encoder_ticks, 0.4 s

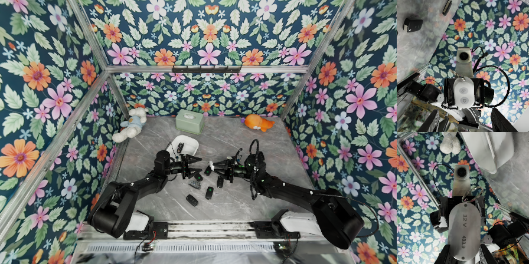R joints 35 72 26 34 -39 112, 232 -19 191, 27 95 -18, -53 -1 -85, 29. L joints -22 80 25 43 57 -110, 252 56 180, 19 -97 -12, 52 -1 86, 56. Camera -122 67 896, 63 -1 -78, -1 -100 0
2442,2873,2340,2438,1604,3319,29,1803,2959,2330,2538,2698,795,56

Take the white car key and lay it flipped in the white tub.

2445,2884,2338,2461,1599,3323,13,1803,2959,2330,2538,2698,795,57
